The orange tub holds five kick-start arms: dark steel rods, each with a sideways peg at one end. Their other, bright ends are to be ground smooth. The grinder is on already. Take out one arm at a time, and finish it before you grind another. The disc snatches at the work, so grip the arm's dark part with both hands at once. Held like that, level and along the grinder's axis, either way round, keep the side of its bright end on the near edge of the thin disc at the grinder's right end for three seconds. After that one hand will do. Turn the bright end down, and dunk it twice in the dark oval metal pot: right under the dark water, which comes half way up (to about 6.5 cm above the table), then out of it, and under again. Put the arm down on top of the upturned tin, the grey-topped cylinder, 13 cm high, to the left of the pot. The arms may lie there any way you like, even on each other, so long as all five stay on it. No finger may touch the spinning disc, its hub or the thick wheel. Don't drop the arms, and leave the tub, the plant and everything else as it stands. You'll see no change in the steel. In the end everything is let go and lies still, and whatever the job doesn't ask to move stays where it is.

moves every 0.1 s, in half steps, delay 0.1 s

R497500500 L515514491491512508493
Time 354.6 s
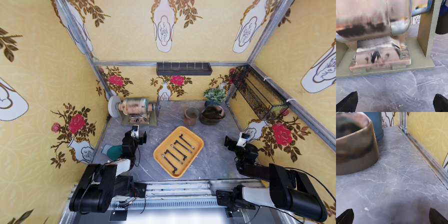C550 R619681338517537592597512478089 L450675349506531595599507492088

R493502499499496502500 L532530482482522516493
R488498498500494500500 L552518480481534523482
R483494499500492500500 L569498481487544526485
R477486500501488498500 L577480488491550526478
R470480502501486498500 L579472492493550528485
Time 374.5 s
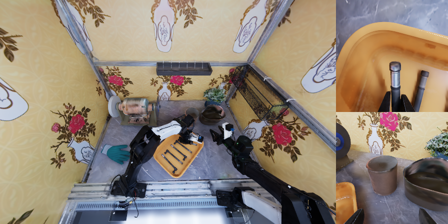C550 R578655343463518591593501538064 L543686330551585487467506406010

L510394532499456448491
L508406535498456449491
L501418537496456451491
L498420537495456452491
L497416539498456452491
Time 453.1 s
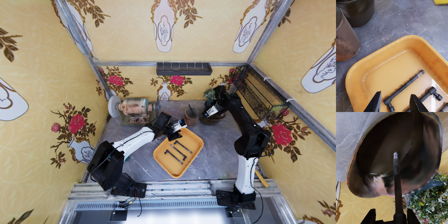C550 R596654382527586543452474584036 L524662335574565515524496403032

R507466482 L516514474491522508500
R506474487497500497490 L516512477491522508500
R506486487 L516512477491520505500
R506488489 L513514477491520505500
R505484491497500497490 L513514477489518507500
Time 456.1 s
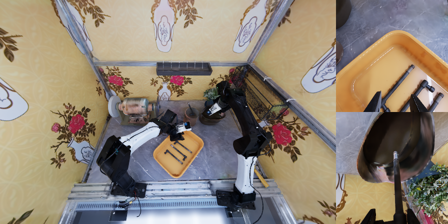C550 R597646380528586542451475584036 L528663331570571501507495400032

hold
hold
hold
hold
hold
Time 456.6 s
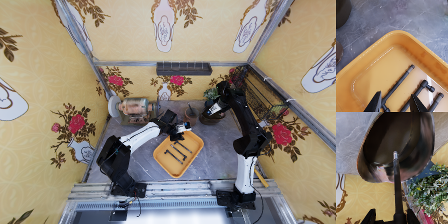C550 R597646380528586542451475584036 L528663331570571501507495400032

hold
hold
hold
hold
hold
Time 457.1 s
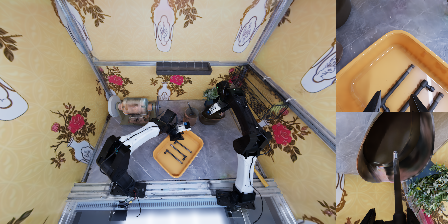C550 R597646380528586542452475584036 L528663331570571501507495400032

hold
hold
hold
hold
hold
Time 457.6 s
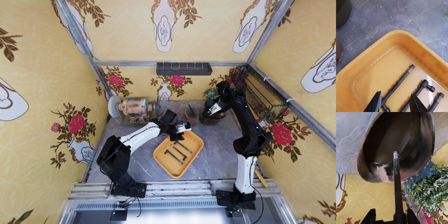C550 R597646380528586542452475584036 L528664331570571501507495400032

hold
R501510514507506503490 L496510489502512510500
R501520527513512506490 L492518478504526521500
R505548535517522511490 L497518475507534526500
R508566535517528514490 L502512476509540528500
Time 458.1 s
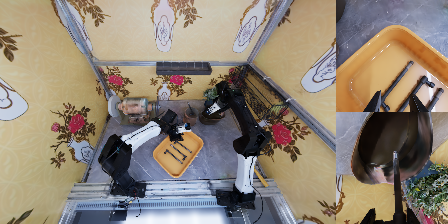C550 R597650383528586543455472585036 L528666330565576497499496400032

R507554529517528514490 L499508479508534522500
R509548518512524510490 L498510480508534525500
R507552508507522508490 L499512479509538528500
R506548499501516506490 L500508482508532522500
R502538494498512506490 L500512482507534523500
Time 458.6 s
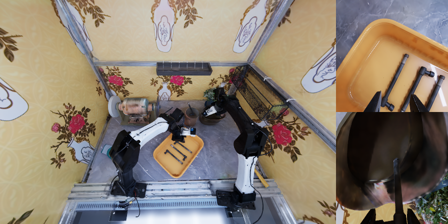C550 R599663385529586542467468589036 L531668328553584489476502403032

R502530494498508506490 L494516479506538528500
R499516489501512514490 L501516483508542532500
R497508482504514521490 L500518477509546533500
R499482473509520533490 L497518475508546535500
R501452467517524542490 L497516475508546535500
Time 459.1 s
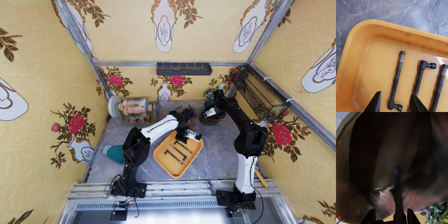C550 R600669384527588539475468591036 L535671326536592484452503412032

R504420460525528549490 L501514483507538529500
R506400458530530552490 L501512483505530525500
R500402459531530554490 L494508485502520517500
R494416459528528554490 L492502488498512512500
R488432457526526554490 L488500490498506509500
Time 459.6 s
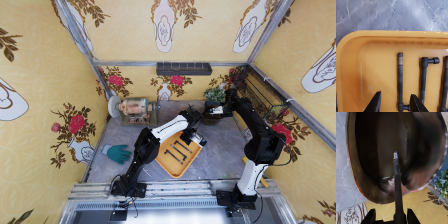C550 R605656376513587547503453588036 L538673325523596484436503423032

R486438457524526556490 L488498493498502506500
R484434459527528555490 L489498491496502505500
R485428465530528555490 L489498491496500505500
R479428472533528555490 L490498490496500505500
R471430482536528555490 L492498491496500505500
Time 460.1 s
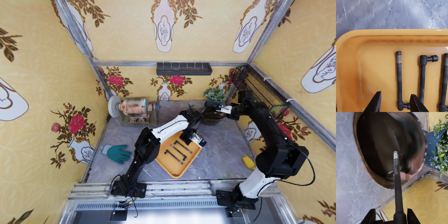C550 R607648368500583556534448578036 L538673325521596484435502424032

R457444493536528555490 L495498493
R443454503536528555490 L498498496
R432462511536528555490
R425464516536528555490
R414460520539526557490
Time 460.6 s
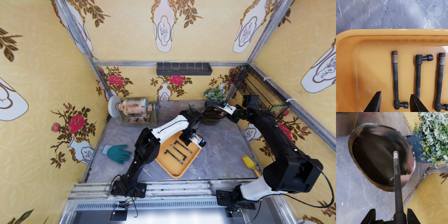C550 R601647366493574567562451561036 L537673324520597483435500424032

R414454523541526557490
R416454527544526557490
R418454531544528557490
R420460535544530557490
R421462537544530557490
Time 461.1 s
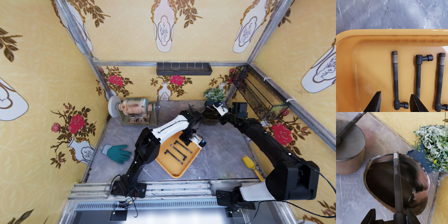C550 R586651369486561578583464543036 L537673324520597483435500424032

R421468534542530552490
R422474532539528550490
R432478530533522545490
R442488527527520540490
R451492525523516535490
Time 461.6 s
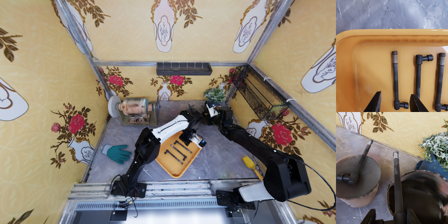C550 R571654373485548587594480527036 L537673324520597483435500424032

R455490520523514529490
R459486516521510525490
R464484512520508524490
R474478510518506519490
R477480507517506517490
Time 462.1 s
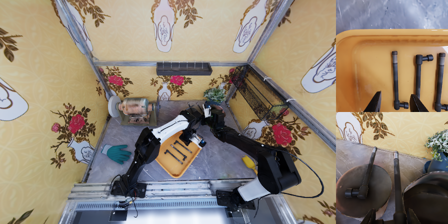C550 R565657376486542590597489520036 L537673324520597483435500424032

R478482505514504514490
R473486504514502514490
R473488504511502514490
R473488504514502514490
R475486503513502513490
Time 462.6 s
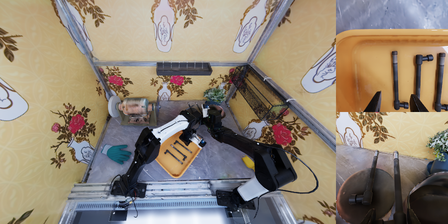C550 R562659377487541591598492517036 L537673324520597483435500424032

R480480502514502511490
R484478500512500510490
R489478501512500510490
R487478500511500509490
R488480498511500509490
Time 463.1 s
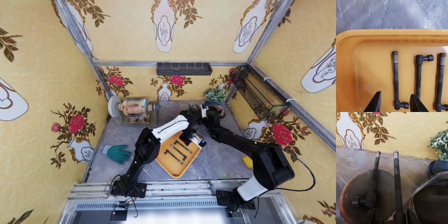C550 R561659377488539591599494516036 L537673324520597483435500424032

R488480498511498509490
R488482498509498508490
R493484499508498506490
R494482501507498503490
R496486499
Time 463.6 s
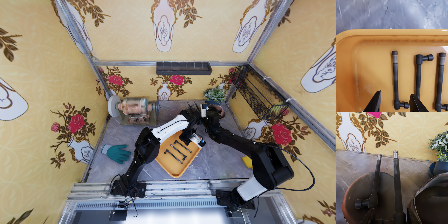C550 R560657377487536593599496516036 L537673324520597483435500424032

R496492499
R497494497
R498496499
hold
R501496498
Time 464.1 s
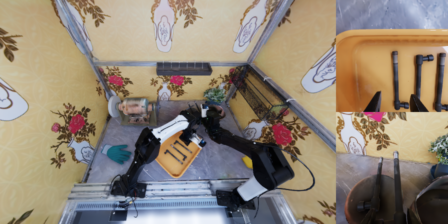C550 R560657377486534593599497516036 L537673324520597483435500424032

R501496498
R501496498
R501496498
R503496500
R501496498
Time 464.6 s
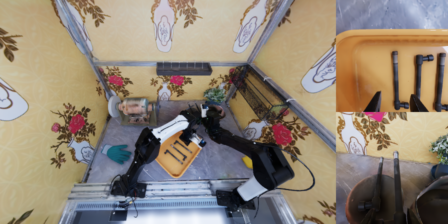C550 R559657377486534593599497516036 L537673324520597483435500424032

hold
hold
hold
R503504500
R503504500
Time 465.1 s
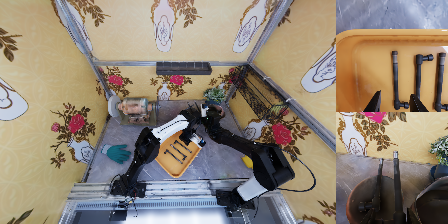C550 R559656377486534593599497516036 L537673324520597483435500424032

R503504500
R502504501
R500504500
hold
hold
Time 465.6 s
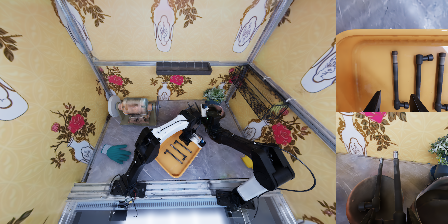C550 R559656377486534593599497516036 L537673324520597483435500424032

hold
hold
hold
hold
hold
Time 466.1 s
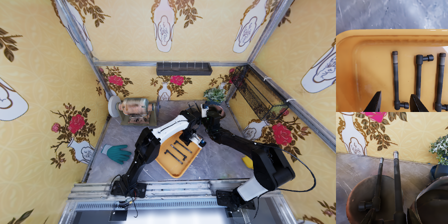C550 R559656377486534593599497516036 L537673324520597483435500424032

hold
hold
hold
hold
hold
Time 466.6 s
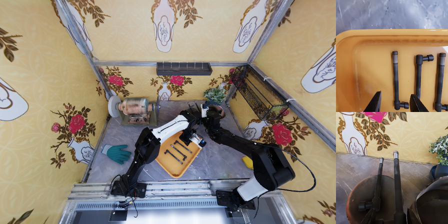C550 R559656377486534593599497516036 L537673324520597483435500424032

hold
hold
hold
hold
hold
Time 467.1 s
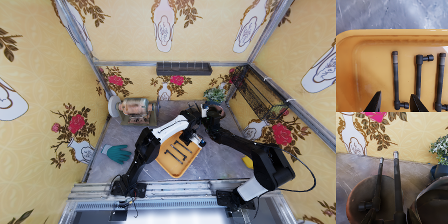C550 R559656377486534593599497516036 L537673324520597483435500424032

hold
hold
hold
hold
R499506507 L511514509504498495500
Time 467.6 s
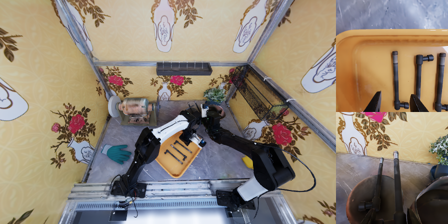C550 R559656377486534593599497516036 L537673324520597483435500424032

R498510512 L522528518508498491500
R496524517 L514558511505496494500
R495536522 L500580500500496500500
R494536523501500498490 L494580495
R495524519 L497566497500498500500
